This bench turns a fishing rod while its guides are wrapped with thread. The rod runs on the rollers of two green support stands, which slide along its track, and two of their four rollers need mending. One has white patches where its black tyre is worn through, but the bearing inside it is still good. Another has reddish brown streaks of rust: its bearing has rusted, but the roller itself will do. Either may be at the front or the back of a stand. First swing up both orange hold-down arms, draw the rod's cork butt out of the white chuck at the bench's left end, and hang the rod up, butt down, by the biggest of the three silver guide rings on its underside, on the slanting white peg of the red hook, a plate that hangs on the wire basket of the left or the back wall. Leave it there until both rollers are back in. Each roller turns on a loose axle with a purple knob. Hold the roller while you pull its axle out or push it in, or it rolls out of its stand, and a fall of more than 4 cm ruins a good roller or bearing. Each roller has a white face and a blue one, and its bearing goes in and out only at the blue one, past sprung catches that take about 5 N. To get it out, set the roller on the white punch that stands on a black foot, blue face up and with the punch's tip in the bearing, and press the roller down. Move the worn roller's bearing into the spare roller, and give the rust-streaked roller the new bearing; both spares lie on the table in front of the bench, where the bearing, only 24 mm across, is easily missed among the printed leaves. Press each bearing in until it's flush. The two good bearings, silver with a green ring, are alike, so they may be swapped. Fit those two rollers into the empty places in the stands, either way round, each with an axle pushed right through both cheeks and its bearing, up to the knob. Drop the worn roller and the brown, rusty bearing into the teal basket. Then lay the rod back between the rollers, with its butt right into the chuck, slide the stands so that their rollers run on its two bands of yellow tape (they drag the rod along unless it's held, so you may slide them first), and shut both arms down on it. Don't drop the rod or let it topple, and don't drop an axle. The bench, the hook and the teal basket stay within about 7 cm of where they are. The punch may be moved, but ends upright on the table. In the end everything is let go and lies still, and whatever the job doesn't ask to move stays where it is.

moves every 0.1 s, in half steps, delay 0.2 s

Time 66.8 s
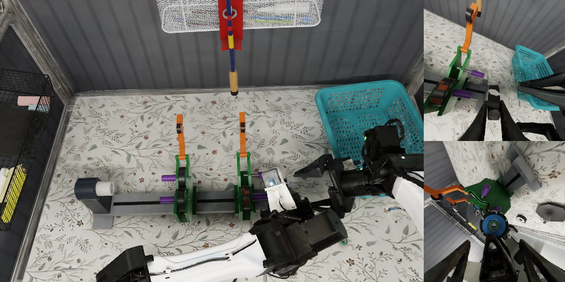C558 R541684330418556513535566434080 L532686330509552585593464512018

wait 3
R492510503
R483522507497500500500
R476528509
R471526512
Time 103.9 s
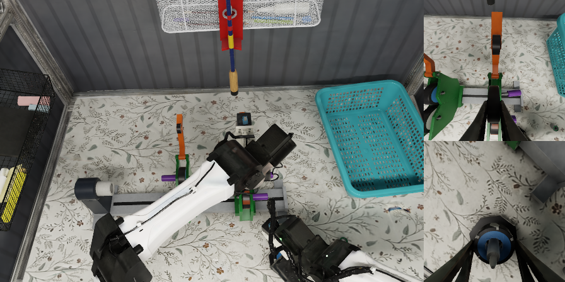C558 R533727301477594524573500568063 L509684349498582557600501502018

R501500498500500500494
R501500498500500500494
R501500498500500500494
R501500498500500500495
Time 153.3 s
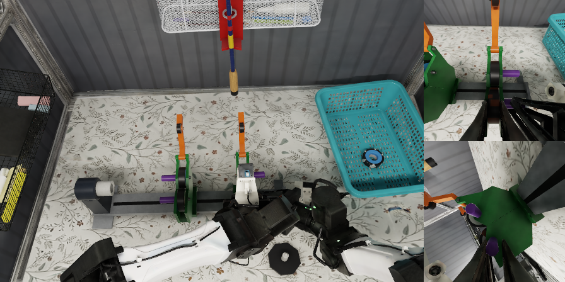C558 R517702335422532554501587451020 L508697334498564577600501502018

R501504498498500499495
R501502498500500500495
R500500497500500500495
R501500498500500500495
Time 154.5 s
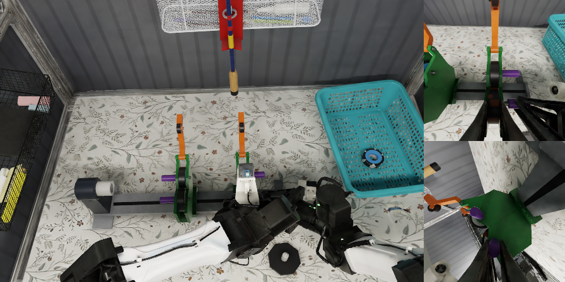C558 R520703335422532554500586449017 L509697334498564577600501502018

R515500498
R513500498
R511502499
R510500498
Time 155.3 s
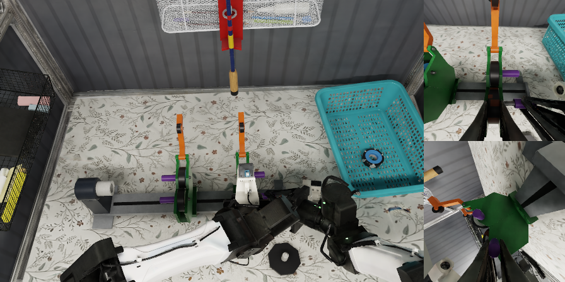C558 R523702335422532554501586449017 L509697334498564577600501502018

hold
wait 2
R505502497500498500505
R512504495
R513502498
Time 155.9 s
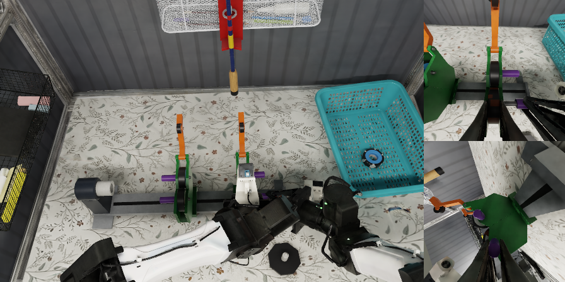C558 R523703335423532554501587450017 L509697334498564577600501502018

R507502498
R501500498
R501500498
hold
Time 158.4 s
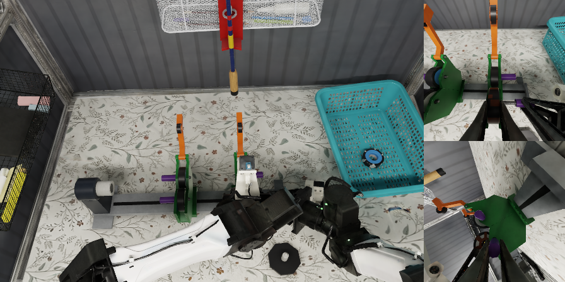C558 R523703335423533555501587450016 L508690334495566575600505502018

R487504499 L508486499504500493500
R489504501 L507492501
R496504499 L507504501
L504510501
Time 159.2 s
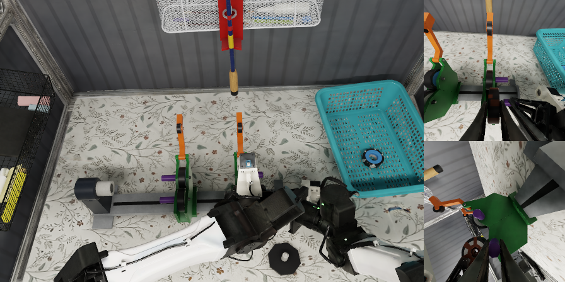C558 R522703335422532554501587450016 L510685334501563577600497501018

L490518499496500507500
L491518498496500507500
L493516499496500507500
L493516499498500506500
L494514500
L497510500
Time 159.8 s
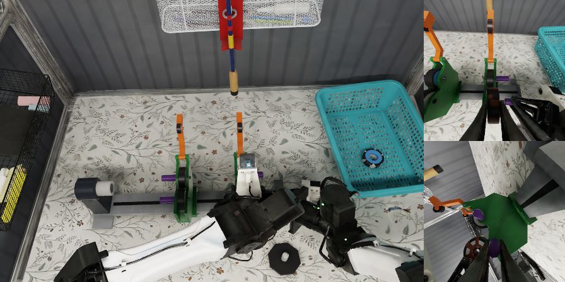C558 R522703335422532554501587450016 L510686333500564577600499501018

L497508500
L497508500
L497508500
L497506500
L497506500
L497508500
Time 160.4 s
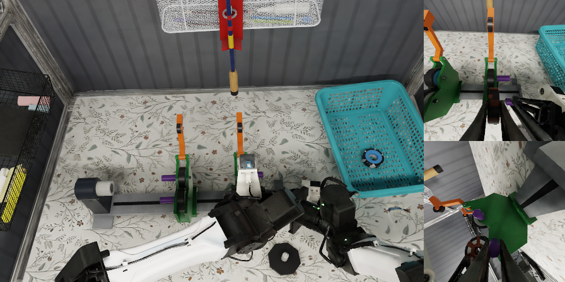C558 R522703335422532554501587450016 L510686334499564577600499501018

L497506500
L497506497
L497506497
L497506497
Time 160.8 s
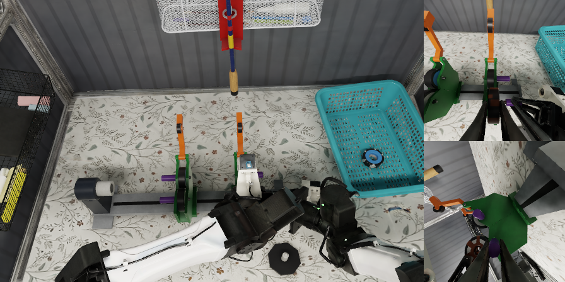C558 R522703335422532554501587450016 L510686334499564577600499501018

L498490499
L500474500500500500500
R503512497498500499526 L502462501
R502522494497500500526 L503452500
R500512500500500500516 L506452490502514513500
R495484512509500502500 L510452479505526525500
R520468499509500502500 L512454465506546545500
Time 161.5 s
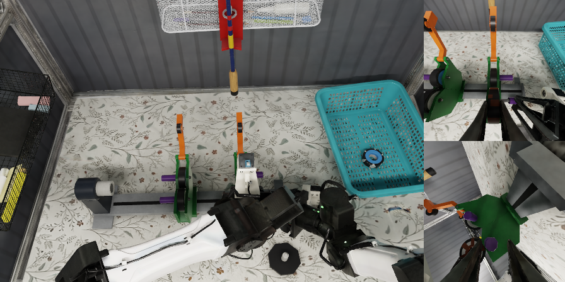C558 R522707333423536553502585447041 L508686333497566575600505500018

R543460482509500502500 L514452457508560558500
R540446479514494496505 L515448449510570570500
R519434485519484490505 L508444446512576577500
R489442485519474482508 L499442446514580584500
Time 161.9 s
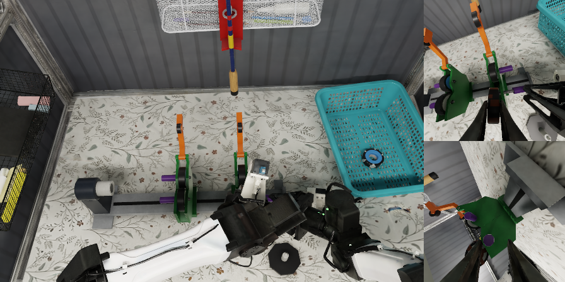C558 R528705331425535555501585447043 L509687328497567574591532475018

R478450483514470478506 L494442447517584590500
R473452479512466474509 L489446448518586595500
R471454475511462472507 L492448451518588598500
R462454464509452468512 L494454452518588601500
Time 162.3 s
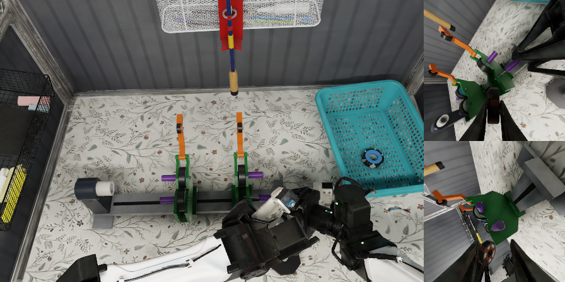C558 R527699329423540549515587453054 L509688318498567574549565442018

R460456455507444464509 L491460452517588602500
R452450439504432461515 L487476457515584601500
R448448428500422460511 L486486461514580600500
R446456421496416462510 L490490475513562580500
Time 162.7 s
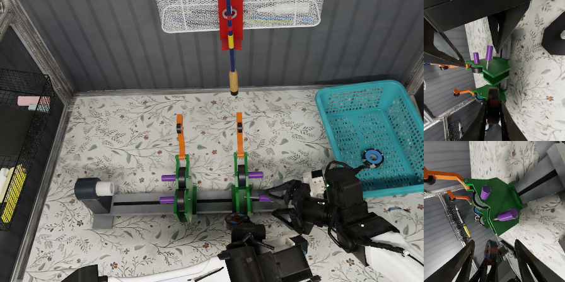C558 R521692326421552533539584462070 L507691310497566575481574435018

R449464416492412467505 L496488483511546560500
R458476418490420472500 L504478495511528533500
R465482424489428480500 L506476500512516516500
R483486440491452489500 L507472501512508505500
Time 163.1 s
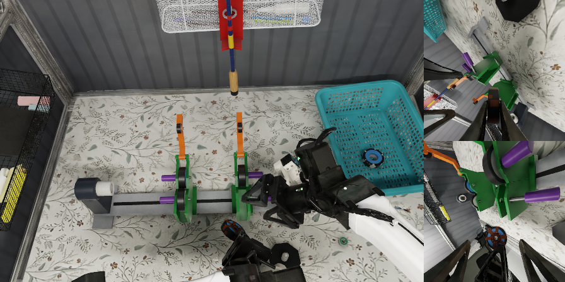C558 R511686319426567501566573483079 L505694306494565576440558445018

R496484456494470498500 L510470501511504499500
R501480472497484503500 L513468501511502496500
R498474485500490506500 L513468501512502495500
R494470492502492507500 L513470501510502495500
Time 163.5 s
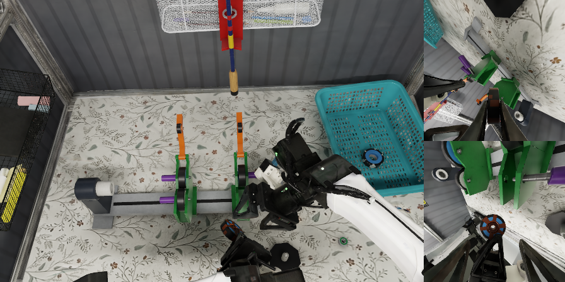C558 R510687312433572484574567492079 L504695306493564577435556448018

R491470495502494510500 L510474504507500492500
R491474498503496508500 L507480504504500493500
R493484496500498506500 L503488503
R496488499 L502492501
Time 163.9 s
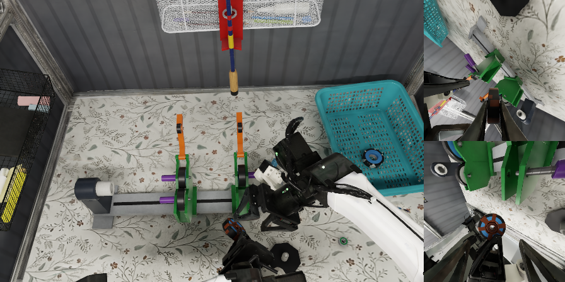C558 R509685312431571482572569494079 L505692306495561579436558451018

R497490500 L503492500
R497494500 L503494500
L503494500
L503494500
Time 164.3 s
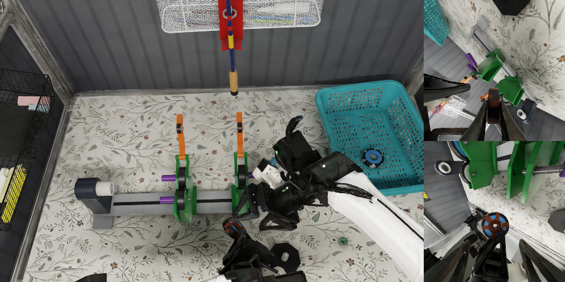C558 R509684312431570482571570494079 L505692306495561579435558451018

L503494500
L500496500
hold
hold
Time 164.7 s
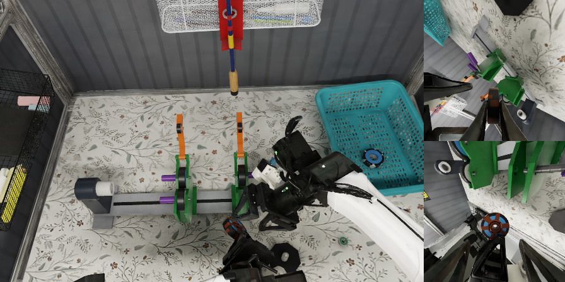C558 R508684311431570482571570494079 L506691306496561579436560451018

hold
L500504500
L498504499
L498504499
L498504499
L500504500
hold
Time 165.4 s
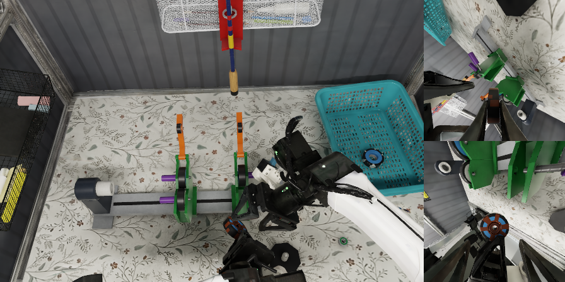C558 R508684311430569482571570494079 L506691306496561579437560451018

L498504499
R494512498
R488524495500500497500 L498504499
R482532493
R482538493
R481540497
R480540501
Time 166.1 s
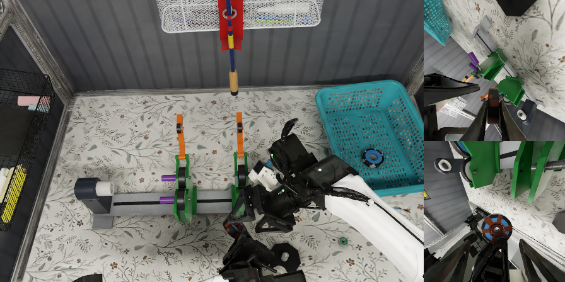C558 R506685310430569481571570495079 L506691306496561579437560451018

R482540503
R483544504498502493500
R489536506498502493500
R495528509500504494500
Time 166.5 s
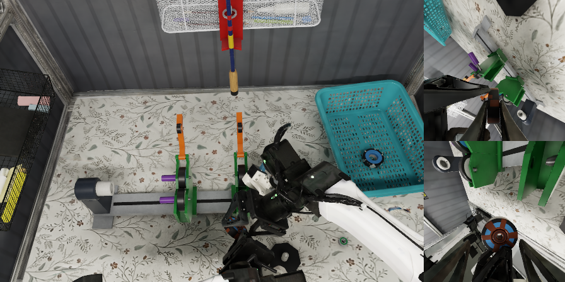C558 R502687309430569482570571496079 L506691306496561579437560451018

R501526508498504496500
R502524507
R503524505
R503524505
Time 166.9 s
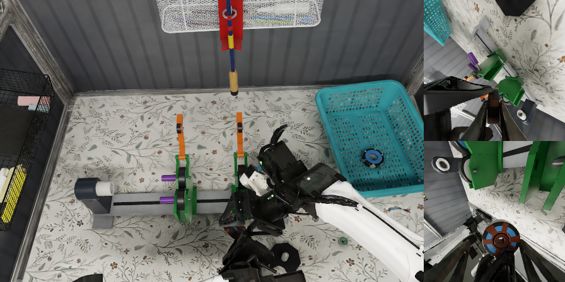C558 R501688310430569483571571496079 L506691306496561579437560451018

R503524505498502496495
R503524505498502496495
R502522504498500496494
R502516504498500496494
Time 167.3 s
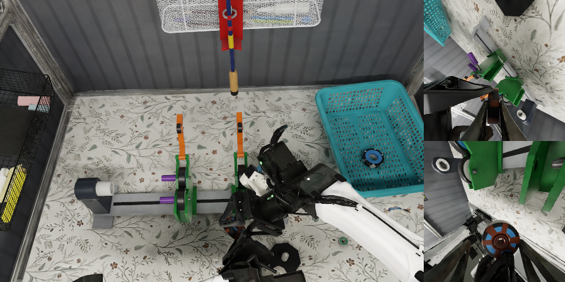C558 R501688310430569483571571496075 L506691306496561579437560451018

R502512501498500496494
R503506500500500497494
R501502498498500499494
R503502497498500499494
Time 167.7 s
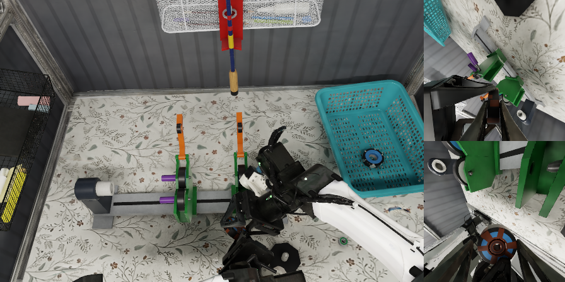C558 R501690310431570483572570495068 L506691306496561579437560451018

R503502497498500499494
R500500497500500500494
R500498497499500502494
R498496499499498502494
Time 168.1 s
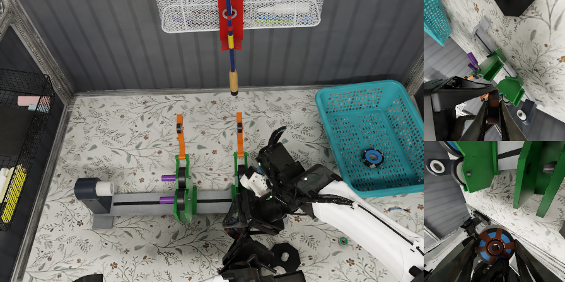C558 R502691310432571483573569495059 L506691306496561579437560451018

R498496499499498502494
R497496497499498502495
R497496497499498502495
R498496499499498502507
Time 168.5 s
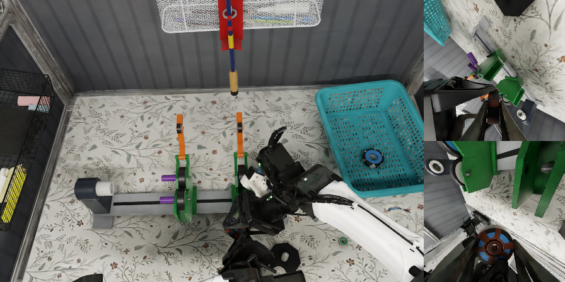C558 R502691310432571483573569495058 L506691306496561579437560451018

R498496499
R498496499
R498494499
R498494499
R498494499
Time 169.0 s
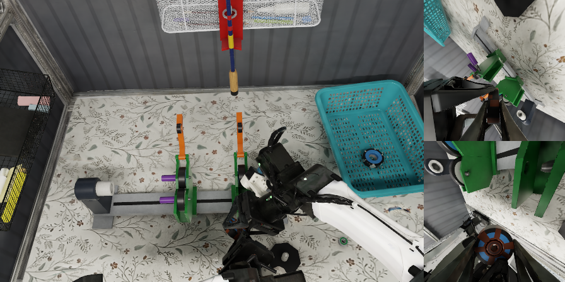C558 R502691310432571483573568495058 L506691306496561579437560451018

R498496499
R498494499
R498496499
R498496499
R498496499
R498496499
R498496499
R498496499 L502498501502500501516
R498496499 L502498501502500501516
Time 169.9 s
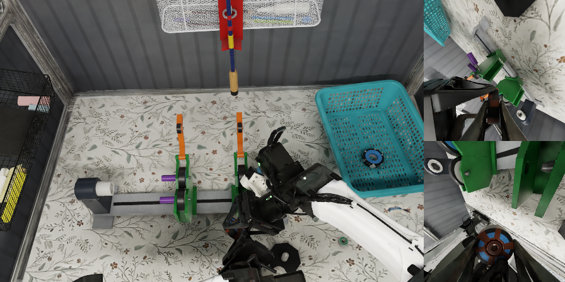C558 R502691310432571482573568495058 L506691306496561579437560451018

L502500501500500500511
R500500506
R501502508504504498500
R501502508504504498500
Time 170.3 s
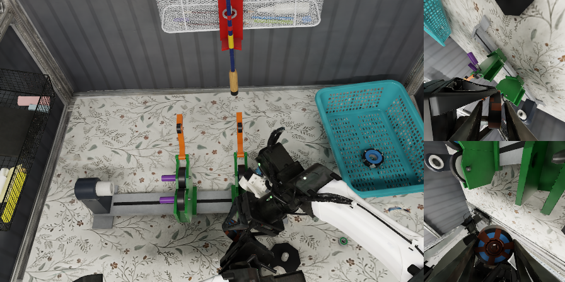C558 R501690309431569480571570495058 L506691306496561579436560451033

R501502508504504498500 L505482473
R502502507504504498500 L508462448
R502502507 L484444433499502502500
R503502505 L451444431498504506500
R524522491520494489500 L403446453493498505500
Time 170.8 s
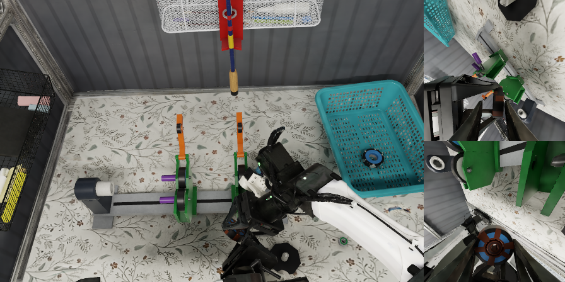C558 R501690310431570482572570495058 L508685298500561579436561453033

R544540477537484479500 L376434469491492495500
R574562464558468463500 L351444497482474479500
R591572463575456454500 L340464517472458468500
R607578471583446445500 L348498540463436452500
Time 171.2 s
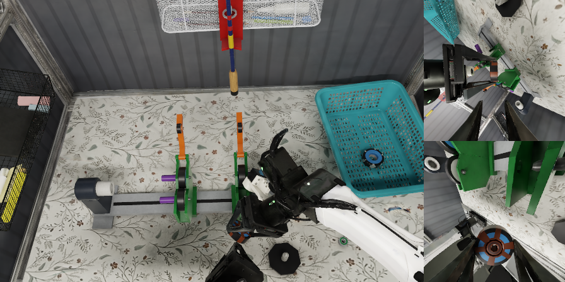C558 R506695307437577488577564507058 L495674294503562579441564452033

R621580480588440439500 L366520547459422440500
R619572492582440436500 L404540552460418430500
R613564498574442437500 L437548554464418426500
R580550512555456450500 L468556570469418423500
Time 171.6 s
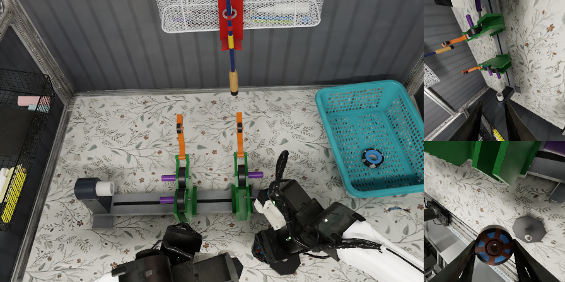C558 R523706300460591507582532548058 L470671305492573568483566427033

R552542516537470463500 L487558584475416417500
R527528518523482477500 L505546579484434427500
R514518512513490488500 L519534567490452438500
R508512507508494491500 L529522536494476458500
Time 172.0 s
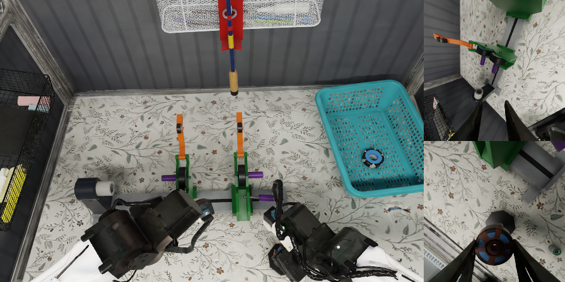C558 R532712301475594522575505565058 L460677319490582556540555427033

R507512501504494493500 L529514515495488472500
R507512498502496494500 L523514504495496482500
R507512495500496494500 L518514500495498488500
R507510495 L516514500495500490500
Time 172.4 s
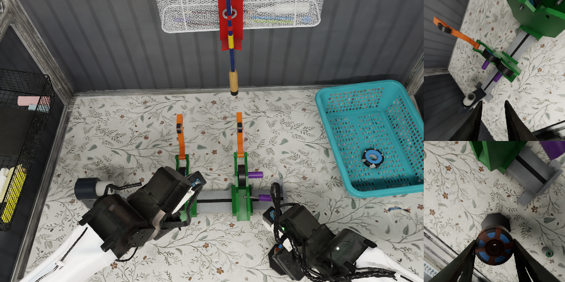C558 R532712302476594525574502567058 L462679323496583555555548431033

R503506497 L513514501494498492500
R503506497 L508512499495500493500
R503506497 L506510500
R501504498 L501504498
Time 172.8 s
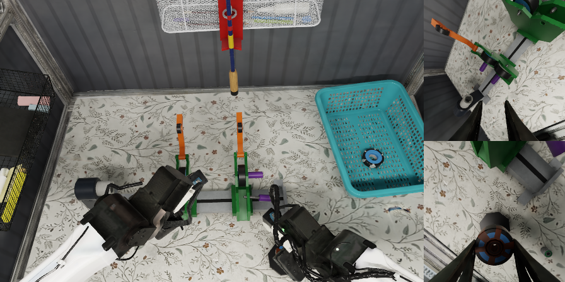C558 R533713302477594525573500568058 L464680323499585553557544431033

hold
hold
hold
hold
